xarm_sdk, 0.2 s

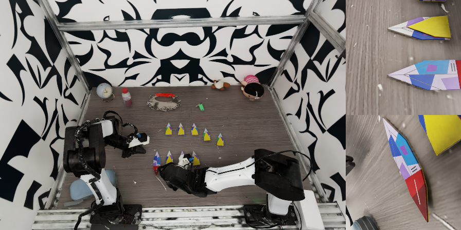R 159 125 65, 50 58 -64, -41 -49 -77, 34. L 262 222 50, -1 -72 -70, -100 -1 3, 2. Camera -148 70 882, 60 1 -80, 1 -100 -1
right.set_servo_cartesian([159.1, 125.0, 64.9, -130.0, -0.3, -40.5])
right.set_gripper_position(307)
left.set_servo_cartesian([261.9, 222.4, 49.9, 177.8, -45.7, -87.6])
left.set_gripper_position(17)

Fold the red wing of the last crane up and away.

right.set_servo_cartesian([155.1, 128.9, 53.9, -129.3, -0.4, -42.0])
left.set_servo_cartesian([266.5, 211.1, 55.4, 179.2, -49.2, -87.7])
left.set_gripper_position(14)
